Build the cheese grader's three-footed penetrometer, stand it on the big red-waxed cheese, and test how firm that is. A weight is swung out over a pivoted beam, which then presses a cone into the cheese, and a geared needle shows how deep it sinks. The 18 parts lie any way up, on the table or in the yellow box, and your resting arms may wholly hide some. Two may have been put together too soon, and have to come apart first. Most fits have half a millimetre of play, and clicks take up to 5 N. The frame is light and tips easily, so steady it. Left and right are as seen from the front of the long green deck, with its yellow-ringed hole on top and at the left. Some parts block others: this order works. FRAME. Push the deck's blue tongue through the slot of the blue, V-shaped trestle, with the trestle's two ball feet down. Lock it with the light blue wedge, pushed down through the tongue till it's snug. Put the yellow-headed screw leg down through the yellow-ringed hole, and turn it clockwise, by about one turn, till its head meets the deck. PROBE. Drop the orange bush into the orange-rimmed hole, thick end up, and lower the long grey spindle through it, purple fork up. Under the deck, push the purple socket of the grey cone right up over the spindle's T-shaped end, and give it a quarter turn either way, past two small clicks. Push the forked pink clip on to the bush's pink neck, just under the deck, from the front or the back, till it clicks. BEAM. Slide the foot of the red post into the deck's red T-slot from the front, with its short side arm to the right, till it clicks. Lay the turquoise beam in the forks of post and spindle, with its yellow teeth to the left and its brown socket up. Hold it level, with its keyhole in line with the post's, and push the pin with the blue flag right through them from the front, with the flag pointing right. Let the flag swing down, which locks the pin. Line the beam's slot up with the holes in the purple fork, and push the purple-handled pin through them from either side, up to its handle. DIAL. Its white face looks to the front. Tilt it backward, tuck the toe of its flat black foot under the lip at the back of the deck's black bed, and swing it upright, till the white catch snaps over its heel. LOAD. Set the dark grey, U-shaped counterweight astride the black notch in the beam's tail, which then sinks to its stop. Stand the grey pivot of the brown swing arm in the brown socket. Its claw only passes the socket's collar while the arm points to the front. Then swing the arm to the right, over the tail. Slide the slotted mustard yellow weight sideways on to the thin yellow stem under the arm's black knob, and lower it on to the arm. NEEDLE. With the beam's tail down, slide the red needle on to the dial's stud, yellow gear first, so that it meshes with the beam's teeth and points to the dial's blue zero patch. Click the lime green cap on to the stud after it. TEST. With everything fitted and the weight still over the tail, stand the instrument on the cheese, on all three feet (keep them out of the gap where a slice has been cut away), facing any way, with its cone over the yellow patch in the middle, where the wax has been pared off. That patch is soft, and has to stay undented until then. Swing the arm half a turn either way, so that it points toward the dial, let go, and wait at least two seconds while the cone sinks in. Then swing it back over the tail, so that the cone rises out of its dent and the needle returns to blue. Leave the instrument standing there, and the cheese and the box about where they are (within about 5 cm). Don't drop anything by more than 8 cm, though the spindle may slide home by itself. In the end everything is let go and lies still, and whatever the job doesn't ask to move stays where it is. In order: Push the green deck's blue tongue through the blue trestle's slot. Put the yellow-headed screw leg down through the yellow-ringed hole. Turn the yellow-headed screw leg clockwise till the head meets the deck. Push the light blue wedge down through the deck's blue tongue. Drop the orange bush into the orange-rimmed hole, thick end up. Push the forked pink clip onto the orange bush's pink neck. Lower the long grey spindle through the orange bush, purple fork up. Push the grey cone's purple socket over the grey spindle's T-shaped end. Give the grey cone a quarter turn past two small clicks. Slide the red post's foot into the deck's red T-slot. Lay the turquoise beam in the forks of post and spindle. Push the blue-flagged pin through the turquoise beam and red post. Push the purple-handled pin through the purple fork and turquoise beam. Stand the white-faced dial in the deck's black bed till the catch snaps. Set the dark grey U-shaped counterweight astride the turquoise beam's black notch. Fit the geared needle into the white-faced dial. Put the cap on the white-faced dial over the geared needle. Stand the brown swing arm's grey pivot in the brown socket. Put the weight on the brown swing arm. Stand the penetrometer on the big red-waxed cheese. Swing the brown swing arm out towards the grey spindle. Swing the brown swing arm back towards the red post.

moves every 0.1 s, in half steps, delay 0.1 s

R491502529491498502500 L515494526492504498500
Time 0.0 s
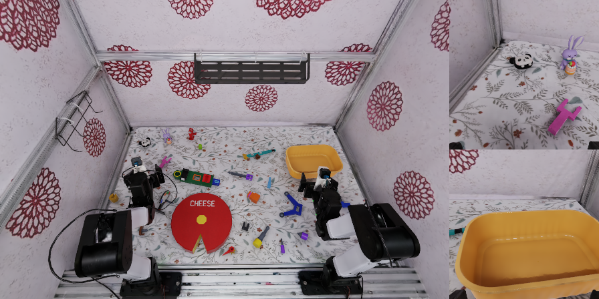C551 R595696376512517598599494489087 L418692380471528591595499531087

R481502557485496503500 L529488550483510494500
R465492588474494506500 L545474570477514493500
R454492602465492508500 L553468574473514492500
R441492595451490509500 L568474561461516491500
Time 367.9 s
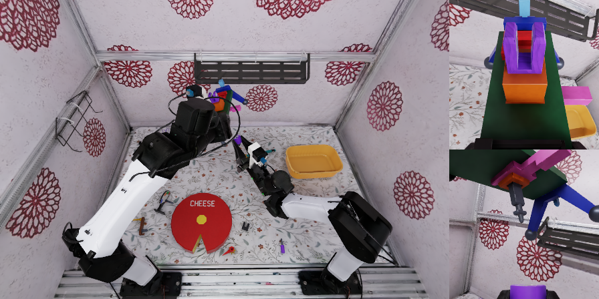C551 R512638373448457573584486552024 L497612366532540586591461485060

R502478492507506497490 L547572476471526510490
R496480491504494501490 L535564483475520509490
R497478493503490503490 L524548485480516506490
R496478493503492503490 L515526487487512501490
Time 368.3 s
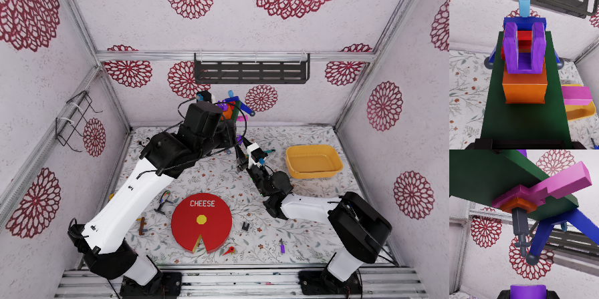C551 R512638373450457575586484548024 L501619365536549579591463482060

R496480491503492503490 L509506490494508499490
R497478493503494503490 L505498495
R497480493503494503490 L502494499
R497480493504494501490 L500494500
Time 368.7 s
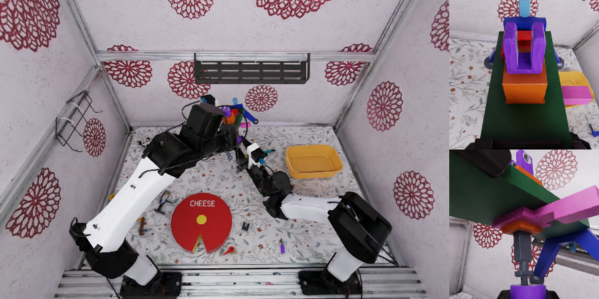C551 R512638373449457575586485549024 L503622363539553575590463479060

R499480494504496501490 L498494501
R501480496 L498494501
R503480497 L498494501
R503482497 L498494501
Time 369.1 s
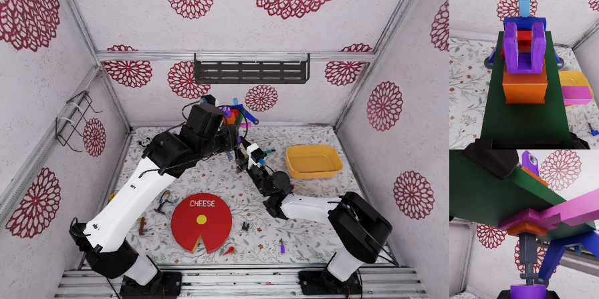C551 R511637372448457574585484551024 L503622363539553575590462479060

R502482499 L498494501
R500488500 L498494501
R500492500 L498494501
R502496500 L498494501
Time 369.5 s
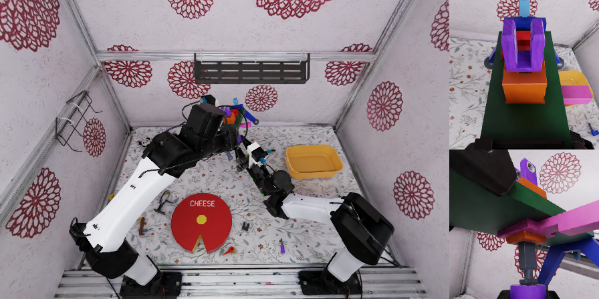C551 R511636372448456573585484551024 L503622363539553575590462479060

R502496500 L498494501
R502496499 L500494502
R502496499 L500494502
L498494501
L498494501
L500496502
L500496500
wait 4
R497496503500496502490
R495494505499492504490
R494492509499488506490
R489492510499486506490
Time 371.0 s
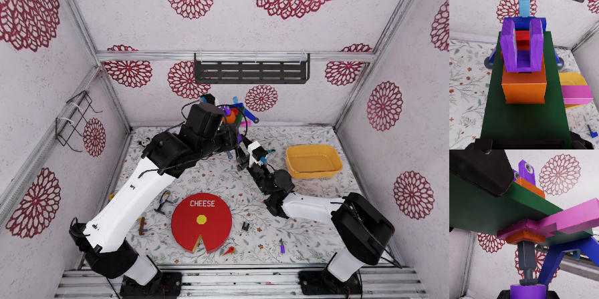C551 R512634372447455572584485552024 L503621363540552576590462479060

R487496511499484504490 L498506500
R485498513499484504490 L499510498
R486504509502496500490 L499512496
R487508505505510497490 L497512497
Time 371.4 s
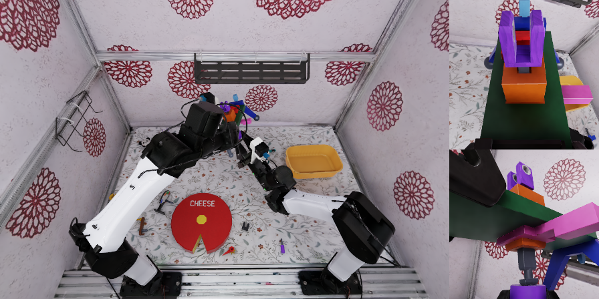C551 R511632373444453569581486557024 L503620364540550577590461479060

R487514501508520494490 L499512498
R491514502510530494490 L499512496
R493512504505516497490 L499510498
R494512509500502500490 L500506498
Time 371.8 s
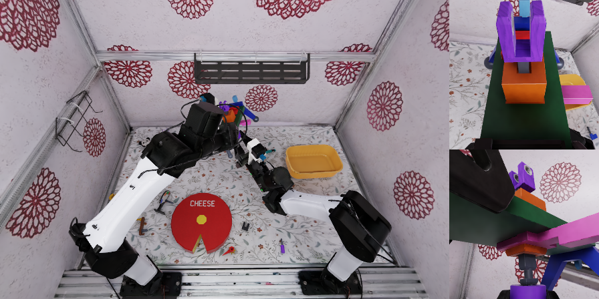C551 R510632373448452571584483551023 L503621363539552576590462480060

R495512511495488503490
R491512510491480504490
R496512509496490501490
R498510508499502498490
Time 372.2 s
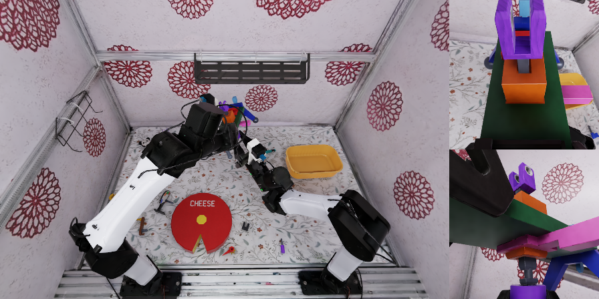C551 R510632373446452569583484554024 L503621363539552576590462480060

R503508505503514497490
R507508506505520495490
R503510505500512498490
R499512504496500501490
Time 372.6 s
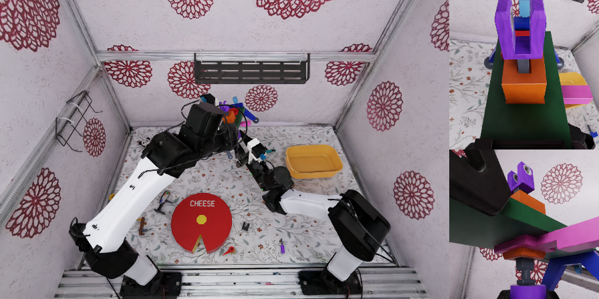C551 R511632373447452570584483552024 L503621363539552576590462479060

R497512503
R497512503
R496512501
R496512501
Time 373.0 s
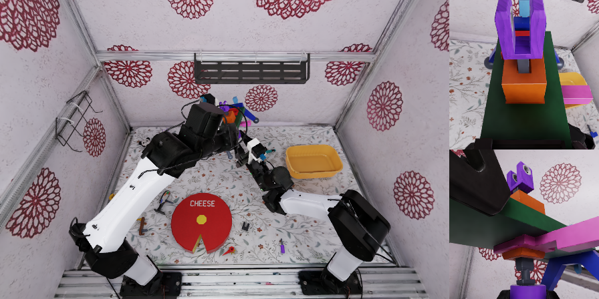C551 R511632373447452570584483552024 L503621363539552576590462479060

R496512501
R496512501
R496512501
R496512501
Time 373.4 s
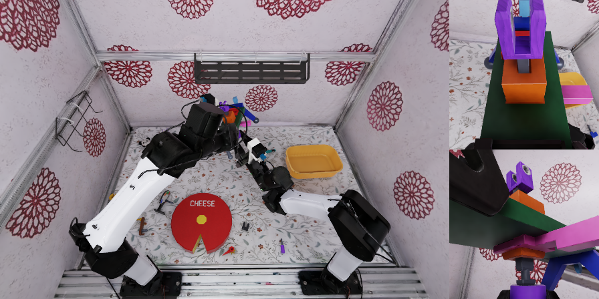C551 R511632373447452570584484552024 L503621363539552576590462479060

R496512501
R496512501
R496512501
R498512501
R498510501
R498510501
R498508501
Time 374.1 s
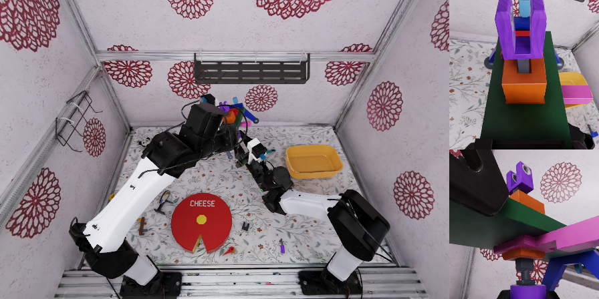C551 R510632374447452570584484552024 L503621363539552576590462479060

R500508502
R500504502
R500504502
hold
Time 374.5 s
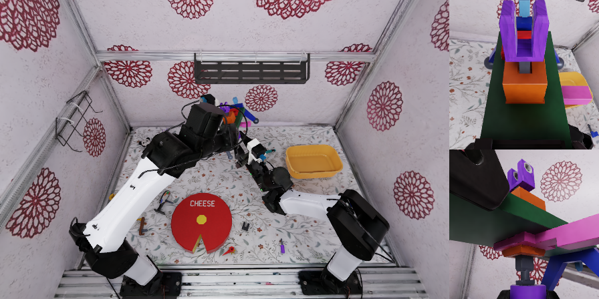C551 R510633374447452570584484553024 L503621363539552576590462479060

hold
R499502504498492500490
R497502505496482501490
R496502501498492500490
R496502499503506497490
R497502495505520495490
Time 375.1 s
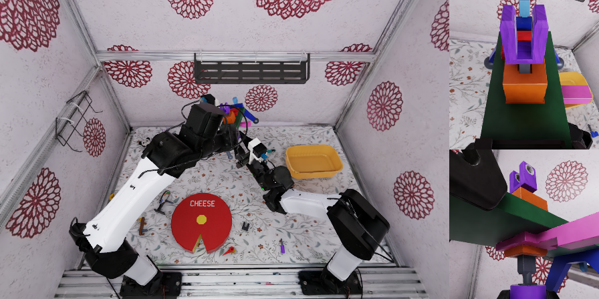C551 R510633374444452568581485556024 L503621363539552576590462479060

R499502496508530494490
R499500498505516495490
R500500502500500498490
R497500503496486501490 L501496502
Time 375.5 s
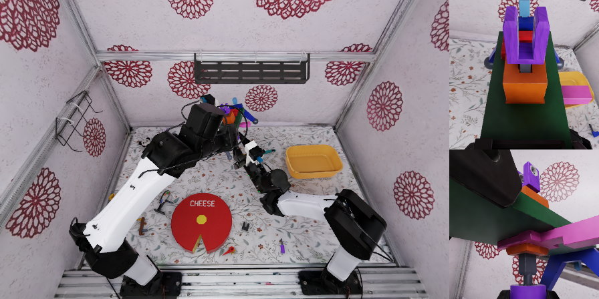C551 R510633373449452571585483549024 L503622363539553576591463480060

R491500502493478503490 L502496500
R496498501496488501490 L502496500
R502496499500502498490 L504496501
R505494497503512495490 L502496500
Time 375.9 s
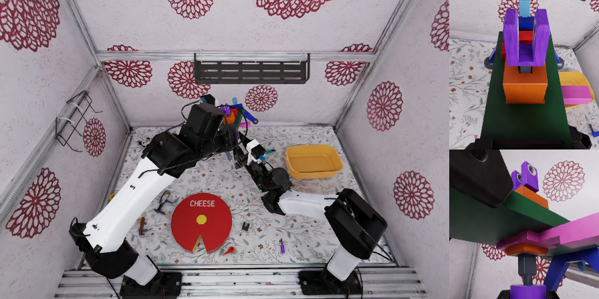C551 R510633373446452569583485554024 L503622363539553576591463480060

R511494498506520493490 L502496500
R508496500503510495490
R503498503499498498490 L502496500
R501498502
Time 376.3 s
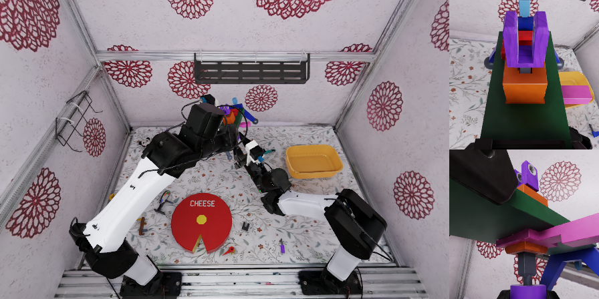C551 R510634373448452571585483551024 L503622363539553576591463480060

hold
hold
hold
hold
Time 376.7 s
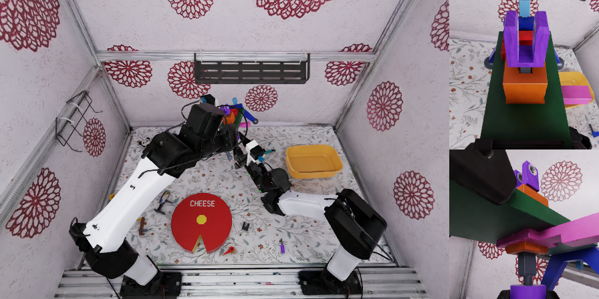C551 R510634373447452570584484552024 L503622363539553576591463480060

hold
hold
hold
hold
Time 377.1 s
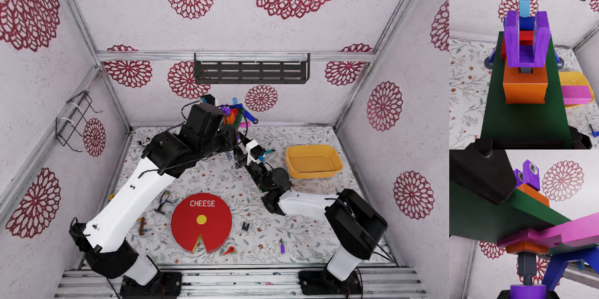C551 R510634373447452570583483553024 L503622363539553576591463480060

hold
hold
hold
hold
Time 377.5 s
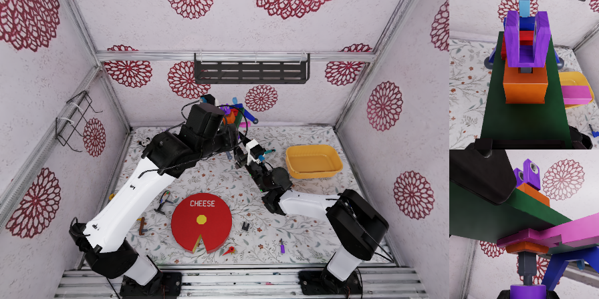C551 R510634373446453570583483553024 L503622363539553576591463480060

R501496504499492504490
R503496507498482508490
R501494502501494506490
R499496498505508503490
R497496495508522500490
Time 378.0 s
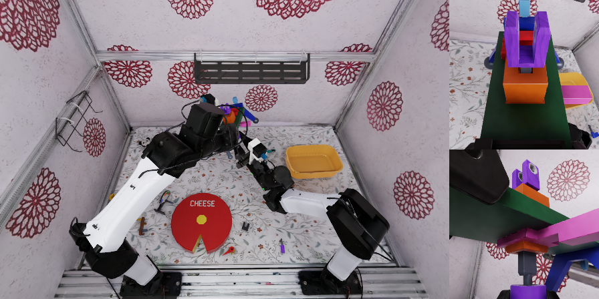C551 R510633374443453567581484557024 L503621363539552576590462479060

R499496496511530498490
R497498497506516499490
R493500503503500503490
R490502506499488506490
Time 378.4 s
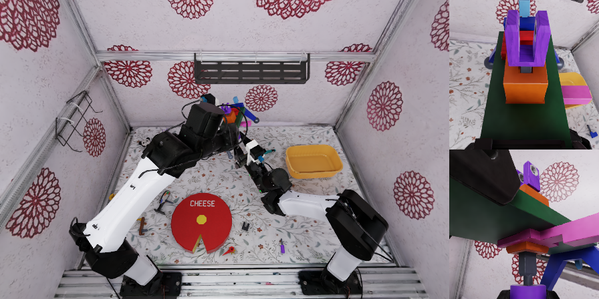C551 R510633373449452571585483549024 L503621363540552576590462479060

R488504507496480507490
R489502504499486504490
R493502503501496502490
R496500501504506499490
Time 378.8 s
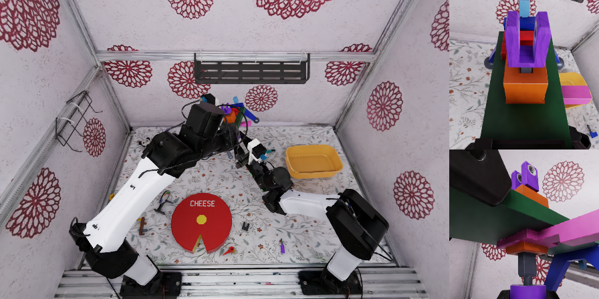C551 R510633373446452569583485554024 L503621363540552576590462479060

R500498500507510497490
R504498501507516497490
R508496502509520498490
R504498501506512499490
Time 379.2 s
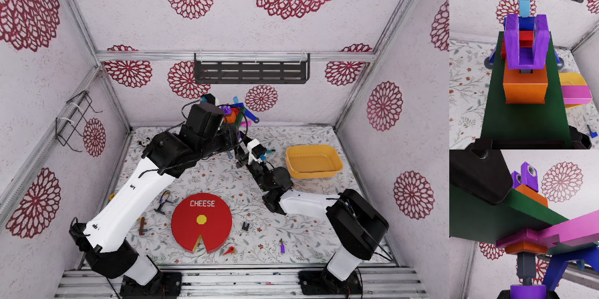C551 R511633374447452570584483552024 L503621363540552576590462479060

R502498500503506503490
R498500501501498504490
R496502501501496504490
R496502501501496504490
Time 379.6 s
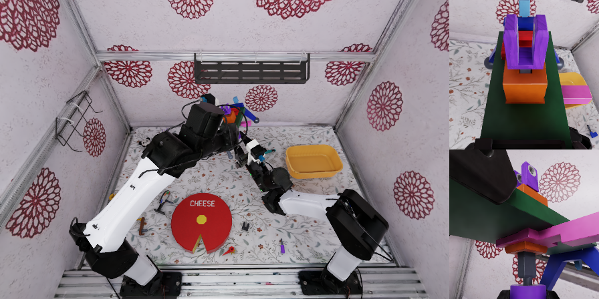C551 R511633374448452570584482550024 L503621363540552576590462479060

R494502499
R494502501
R496502501
R496502501
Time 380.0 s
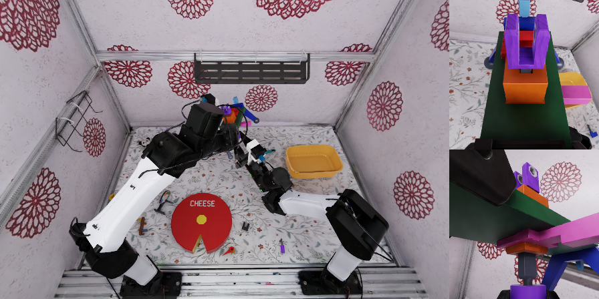C551 R510633373447452570584483552024 L503621363540552576590462479060

hold
hold
hold
hold
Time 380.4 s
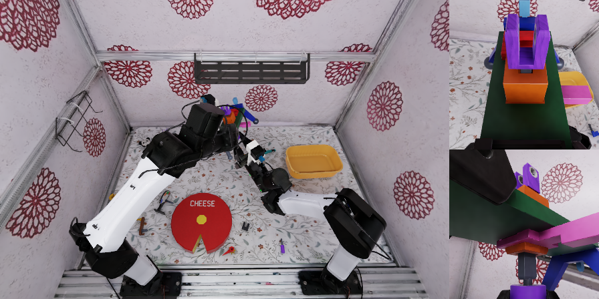C551 R510634373447451569584483552024 L503622363539553575590463479060

hold
hold
R500498500495492503490
R498498500491482504490
R498496500489474504490
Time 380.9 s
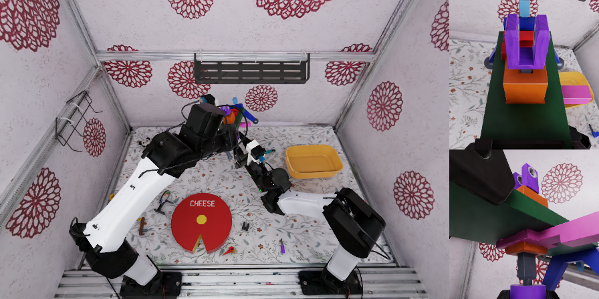C551 R510633374447451569583485553024 L503622363539553576591463480060

R498496501487470503490
R498496500485466503490
R499496498483464504490 L504500499
R501498496482462506490 L504498499
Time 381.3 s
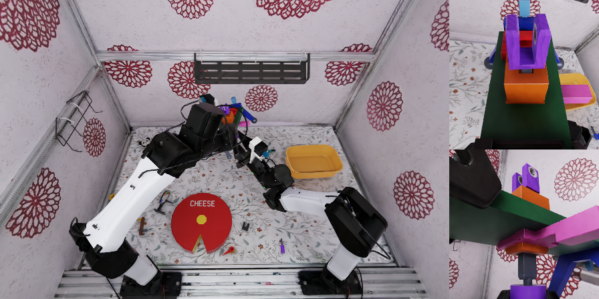C551 R509633374439452563576488564024 L502621363537552576591463481060

R500500500500500500490 L504500499
R500500500500500500490 L507500497
L505498495
L505500497
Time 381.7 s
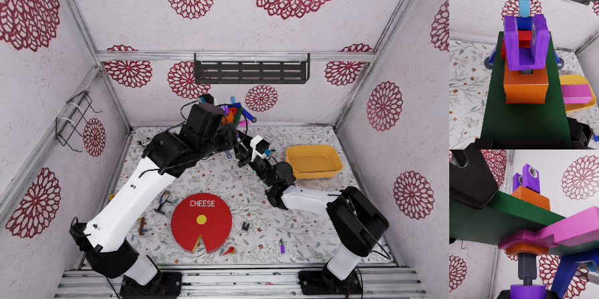C551 R509633374436453560573487567024 L502622364537552577591463482060

R502500500500508502490 L505500497
R502502499502516500490 L505500497
R506504499504526499490 L505500497
R506506499506532499490 L503500497
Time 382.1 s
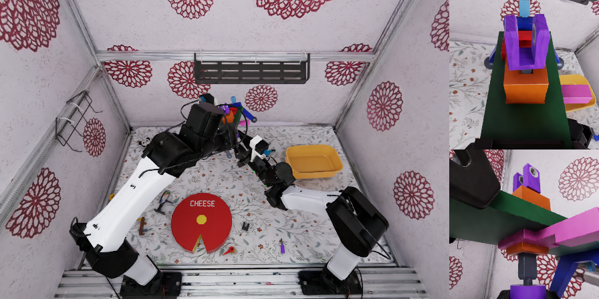C551 R509633374438453562575486564024 L502621364538552577591463481060

R509512498505526497490 L503502497
R511520498505518497490 L501502496
R511526496503510495490 L501502496
R511530496501508496490
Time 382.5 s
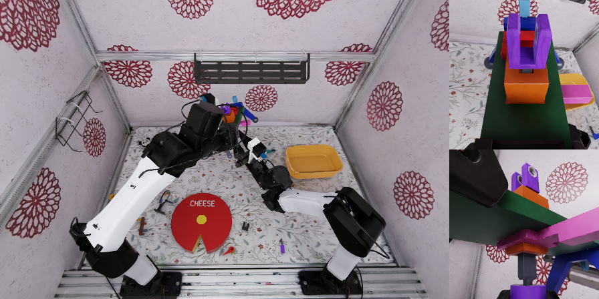C551 R510633374445450567581486557023 L503621364539552576590463479060

R509530498499506494490
R506536499497506493490 L496500501
R508540500496506493490 L494500501
R508540500496506493490 L493500503
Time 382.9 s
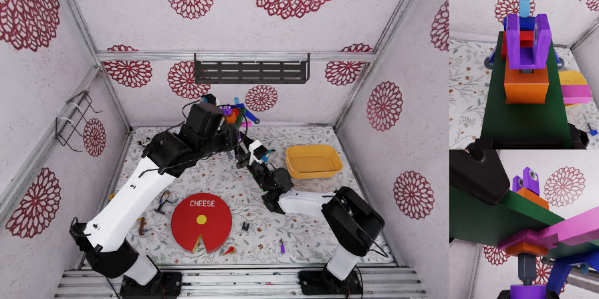C551 R511633373446448566582485556024 L504622363540553575590462478060

R505538503496506493490 L493498504
R505534505496506493490 L493496504502494499490
R505534505494506492490 L494494507502494499490
R505534505494506492490 L494494507502494499490
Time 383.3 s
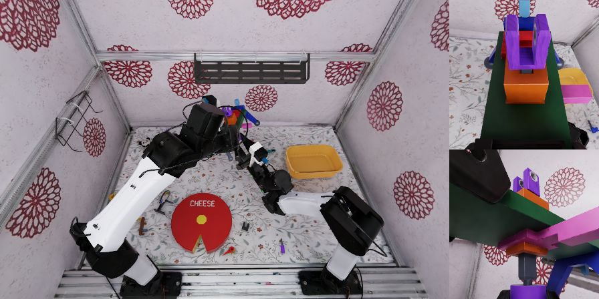C551 R511634373446448566582485556024 L504622362540554574590463478060

R503534505494506492490 L495494505502496499490
R504530507494506492490 L494492507505496497490
R502526509494504492490 L496488509505496497490
R500522508495504495490 L496484507507496497490
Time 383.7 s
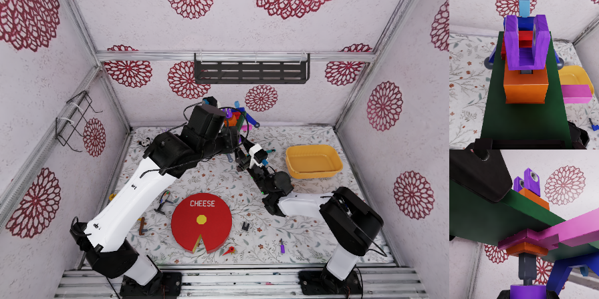C551 R511636372445449566582485556024 L504624362540555573590463479060

R500516508497502495490 L497480505507498497490
R500516508495502497490 L497480505509498498490
R500514508495502497490 L497482505507498497490
R501510502488506491490 L497482505507498497490
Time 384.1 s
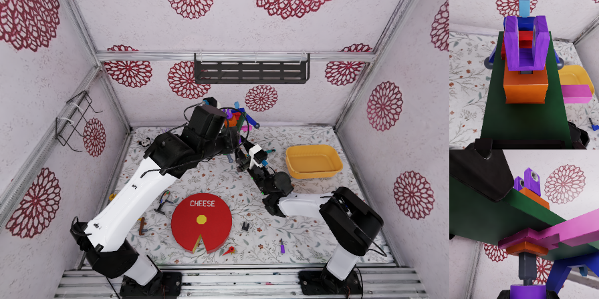C551 R511637372445449567582484555024 L504624362539555573590463479060

R501502494480508487490 L499484504507498497490
R501496494482512488490 L499484504505500497490
R500476492494510492490 L500492498
R496446483505496505490 L500514492493504503490
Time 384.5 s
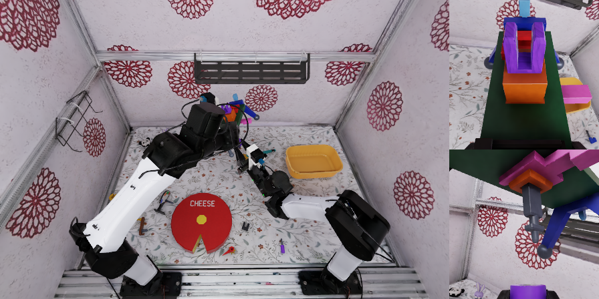C551 R512644375446464576584483551024 L504618364540548578589460479060

R497430477509484514490 L502536492488504509490
R500416473514486518490 L503544495485504511490
R499408469520490519490 L503544495487504511490
R503404470522492520490 L505540497488504509490
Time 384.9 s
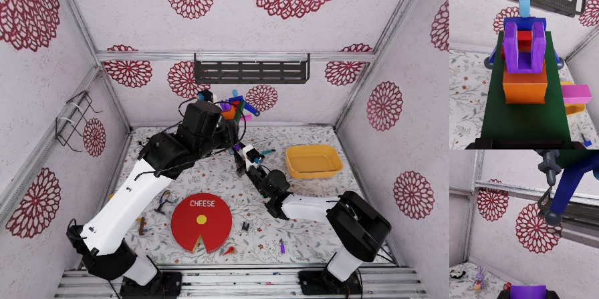C551 R511649376445472579584482552024 L503617363540547578589460478060

R501402469524492520490 L504532499490502508490
R503402470524492520490 L505526503492502506490
R503402470522492520490 L505520505495500505490
R505402470522492520490 L505514505
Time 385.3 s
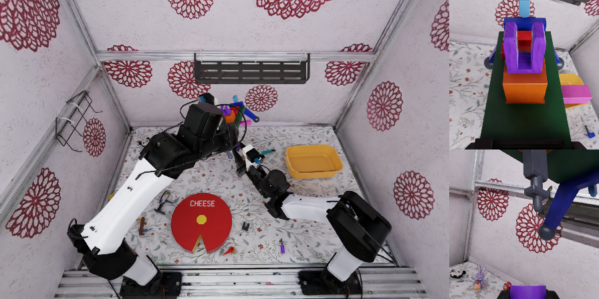C551 R511648376445472579584482552024 L503620362540551576590461479060

R504408472522492520490 L501504502
R501428478519494517490
R497462485512494509490
R496490493503496503490 L500496500
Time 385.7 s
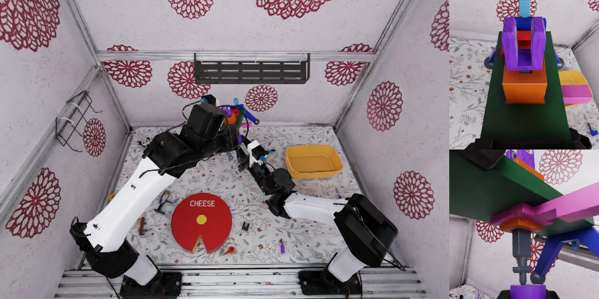C551 R512637373447460575584484551024 L504622363539553575590462479060

R495502497 L500496500
R496504499
R496504499 L500496500
R498504501
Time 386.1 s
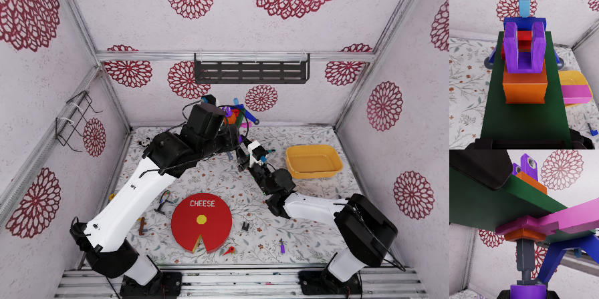C551 R512636372446459573584484552024 L504622363539553575590462479060

R500504502
R500504502
R500504502
R500504502
R500504502
R500504502
R500504502
R500504502
R500504502
R500504502
R500504502
R500504502
R499502504503498497490
R499502506508498494490
R498498508505496495490
R496496507503492497490
